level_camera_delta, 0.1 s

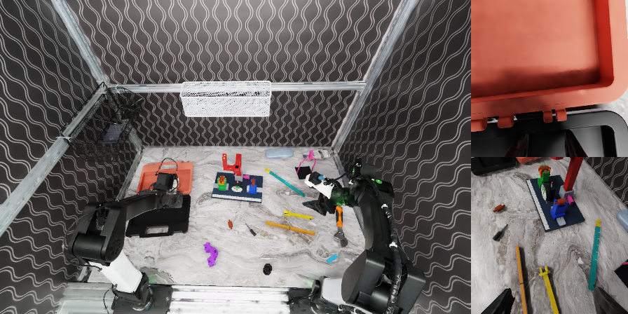R 252 646 375, -64 64 43, 46 -12 88, 74. L -301 842 469, 1 89 45, 100 0 -4, 35. Camera 870, -2 75 66, 100 3 0

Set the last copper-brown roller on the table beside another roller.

R500500500500500500501 L499492491498500500499
